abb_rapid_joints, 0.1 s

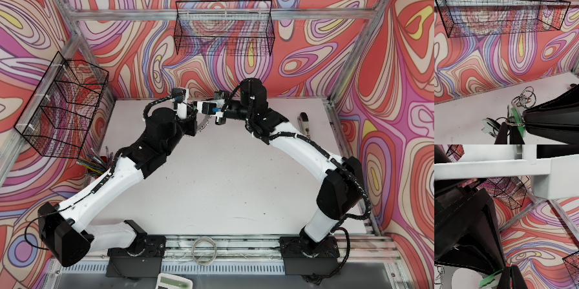R joints 37 95 86 3 -35 -51, 346 74 383, 30 95 -11, 68 -13 72, 2. L joints -37 68 62 -5 -18 -3, 349 100 361, 93 -32 -20, -33 -95 0, 1. Camera -184 -1 937, 56 2 -83, 1 -100 -2
T_ROB_R: MoveAbsJ [36.8,95.4,85.9,2.7,-35.3,-51.0], vmax, fine, tool0;
T_ROB_R: g_MoveTo 1.5;
T_ROB_L: MoveAbsJ [-37.5,68.1,62.2,-4.9,-18.4,-3.0], vmax, fine, tool0;
T_ROB_L: g_MoveTo 1.5;

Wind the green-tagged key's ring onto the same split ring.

T_ROB_R: MoveAbsJ [36.8,95.9,86.2,1.9,-35.4,-50.7], vmax, fine, tool0;
T_ROB_R: g_MoveTo 0.0;
T_ROB_L: MoveAbsJ [-37.7,67.9,62.1,-4.3,-19.1,-3.1], vmax, fine, tool0;
T_ROB_L: g_MoveTo 0.0;
